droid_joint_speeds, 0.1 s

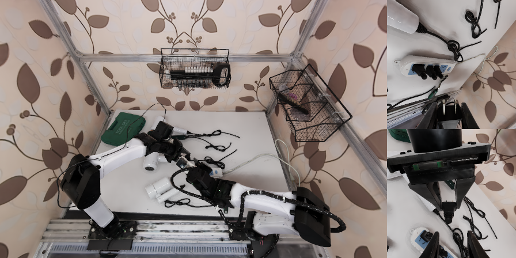R joints 65 69 37 -1 40 -15, 241 -48 185, 85 31 -42, 51 -66 54, 33. L joints -37 98 72 -30 30 -81, 297 -13 159, 10 -70 -71, 54 -56 63, 28. Camera -121 -58 878, 63 1 -78, 1 -100 -1

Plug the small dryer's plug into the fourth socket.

[-0.11, 0.17, 0.01, 0.18, -0.15, -0.02, 0.66, 0.00, 0.00, 0.01, 0.00, 0.00, 0.00, 0.82]
